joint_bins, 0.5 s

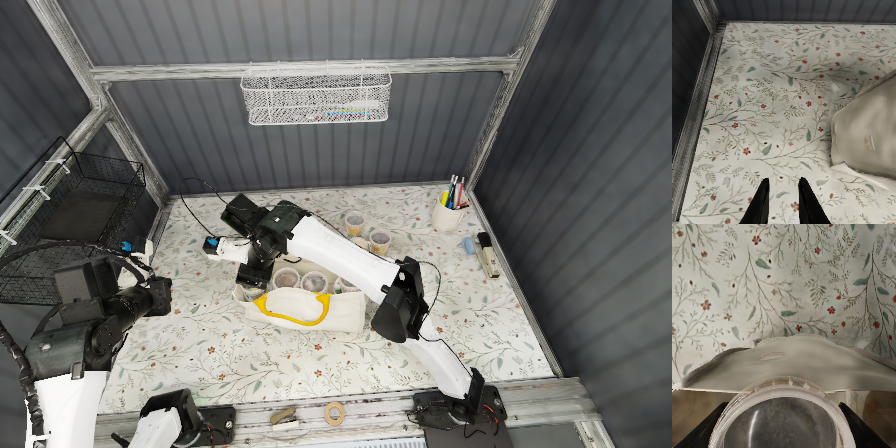R joints 56 132 140 -70 -6 -24, 283 157 201, 17 44 -88, 98 -16 11, 68. L joints 9 42 56 -56 7 6, 225 322 262, 75 0 -66, 0 -100 0, 21. Camera -115 -22 825, 64 -4 -76, -7 -100 -1

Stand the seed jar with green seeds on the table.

124 112 124 118 127 126 171 128 128 128 128 128 128 59
